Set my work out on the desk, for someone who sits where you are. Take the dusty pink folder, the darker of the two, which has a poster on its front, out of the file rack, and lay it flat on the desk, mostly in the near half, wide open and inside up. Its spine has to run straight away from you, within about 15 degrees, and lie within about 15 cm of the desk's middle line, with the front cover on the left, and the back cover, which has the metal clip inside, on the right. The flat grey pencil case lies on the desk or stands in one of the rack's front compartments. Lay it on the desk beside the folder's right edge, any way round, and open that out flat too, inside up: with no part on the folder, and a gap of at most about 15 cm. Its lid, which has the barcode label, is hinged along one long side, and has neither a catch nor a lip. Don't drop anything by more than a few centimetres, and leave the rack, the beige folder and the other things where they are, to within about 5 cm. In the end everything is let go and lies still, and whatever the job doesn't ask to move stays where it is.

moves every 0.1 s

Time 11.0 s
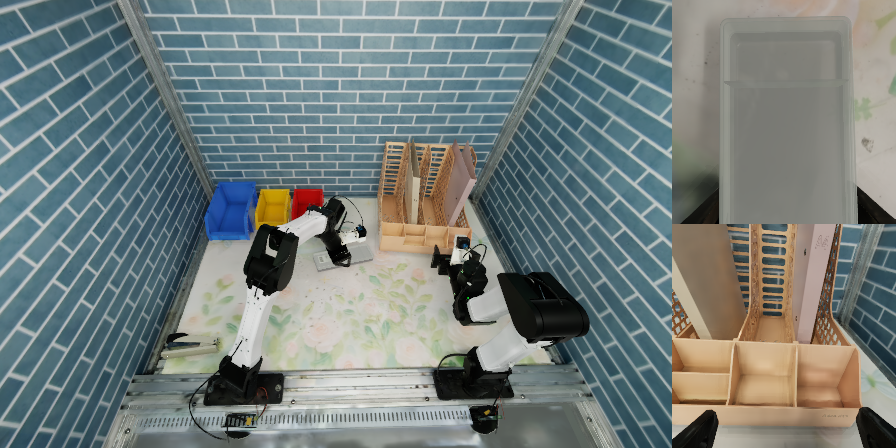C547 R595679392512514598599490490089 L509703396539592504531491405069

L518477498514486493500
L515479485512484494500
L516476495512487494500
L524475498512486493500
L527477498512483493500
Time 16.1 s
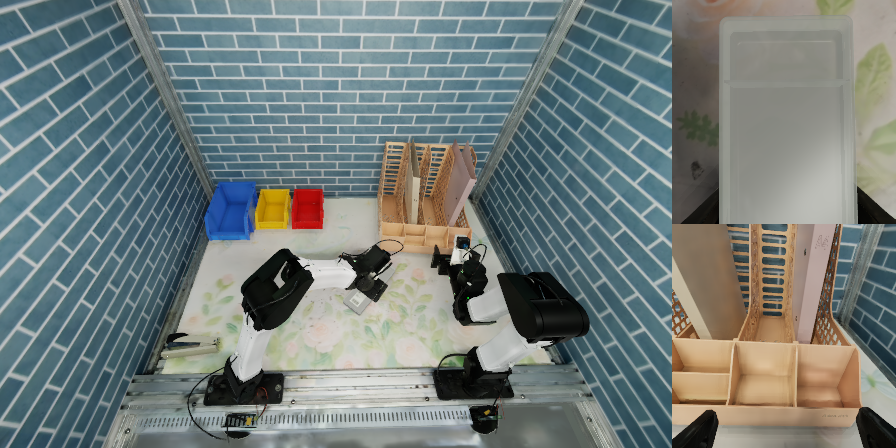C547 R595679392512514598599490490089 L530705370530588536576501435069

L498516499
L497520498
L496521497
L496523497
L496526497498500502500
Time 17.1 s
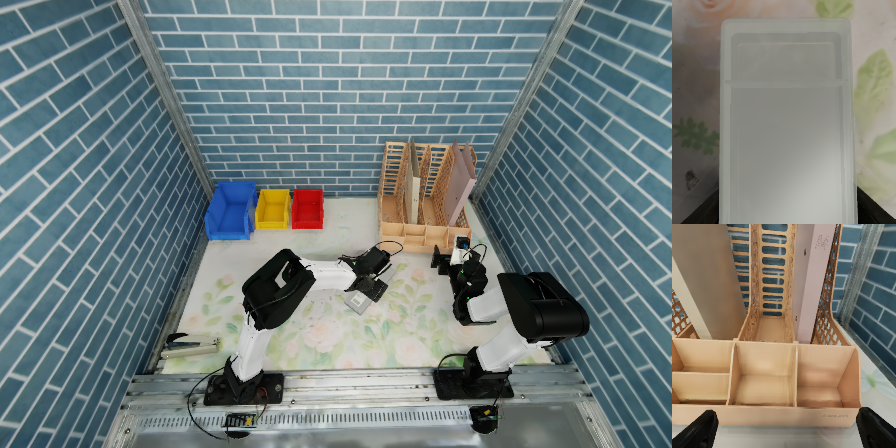C547 R595679392512514598599490490089 L531706370532587538576500435069

L500500500500500500500
L500500500
hold
hold
L500500500500500500520
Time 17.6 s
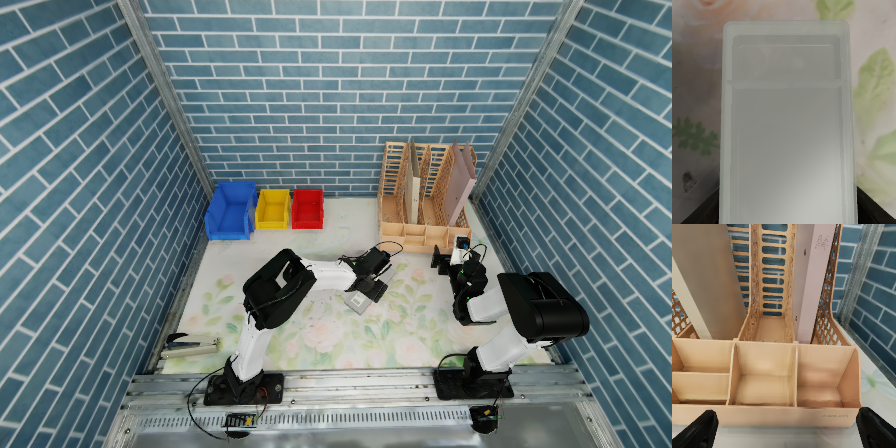C547 R595679392512514598599490490089 L531706370532587538576500435072

L500500500500500500520
L500500500500500500513
hold
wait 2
R489501496493503504500
R477502493486506507500
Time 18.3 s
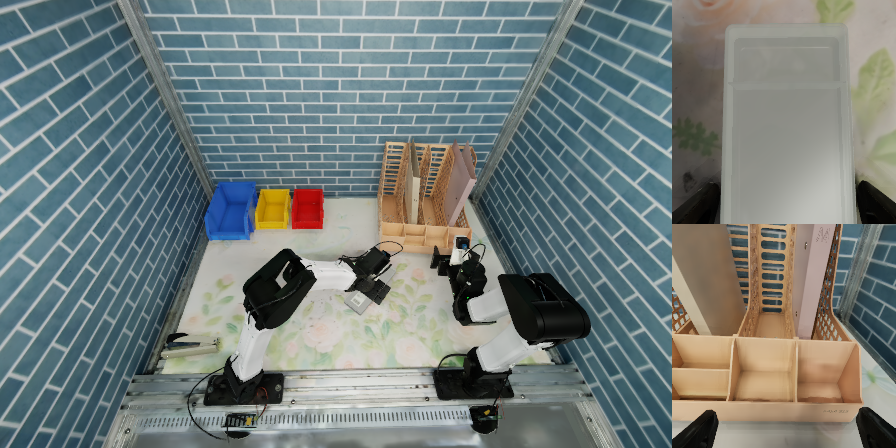C547 R593679392512518598599491490089 L531706370532587538576500435088

R473501492484508509500 L494488494
R480503492483511509500 L488475489
R489516490479513508500 L483465483
R497521489481511505500 L483476484
R495515488483511505500 L472491484494498501500
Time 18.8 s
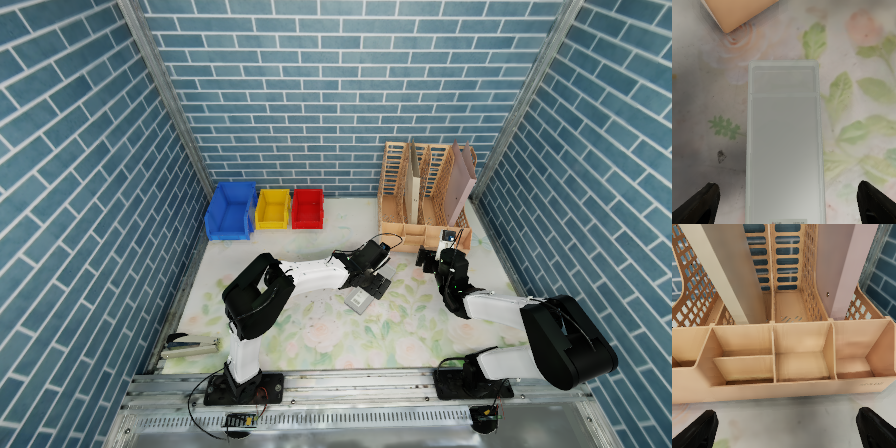C547 R582679390514535593599498486089 L529692368537583541576499435088

R491509488484511506500 L460504485490496502500
R485502490485511507500 L454507483487495501500
R485499490485511507500 L451504488487494498495
R488502488484512507500 L453503490487493496495
R488506485483512506500 L452507488485494495494
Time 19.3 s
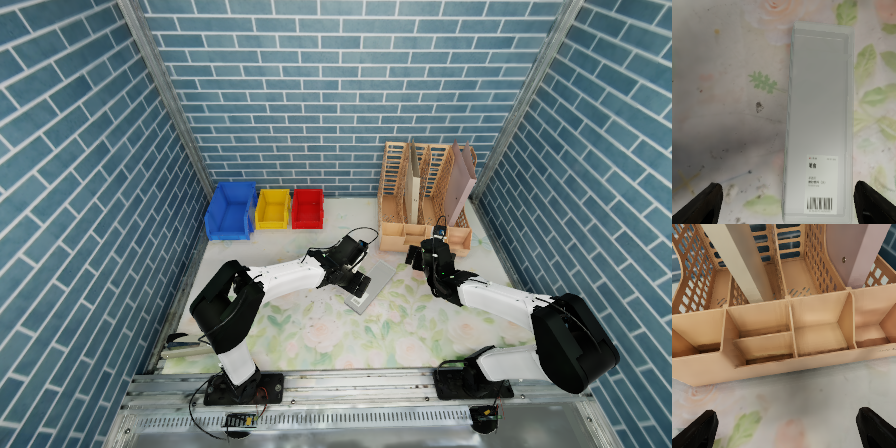C547 R574679388516552584598505478089 L512689365536586536581491442083

R494509487486510504500 L464511488487496496500
R493511486485510503500 L465511488486497496493
R492510486485510503500 L464510487486497495495
R486505487485510504500 L456508487485496494500
R491502489488509503500 L465508487487497496500
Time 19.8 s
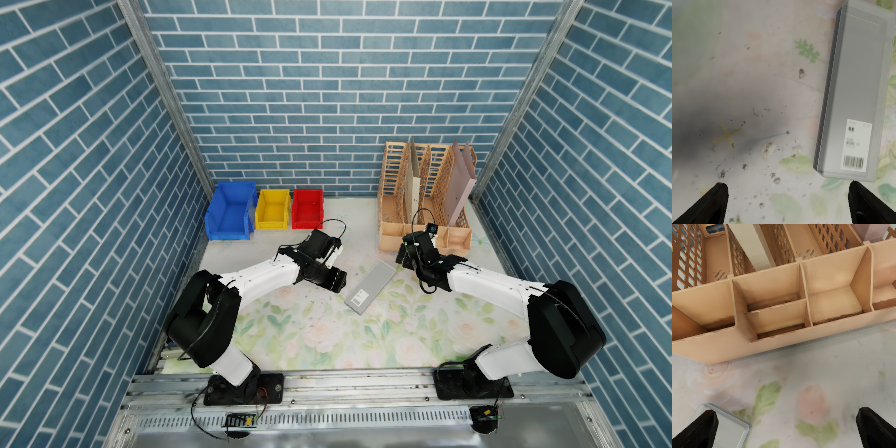C547 R566680385518566573595507470089 L496688365539587530585479452076

R492503488487509503500 L467508485487499495495
R491505486486509503500 L466509484486499494495
R485505486484508504500 L457510483484498494500
R488504487487506504500 L467508484487499495500
R488505486486507504500 L471508482487500494495
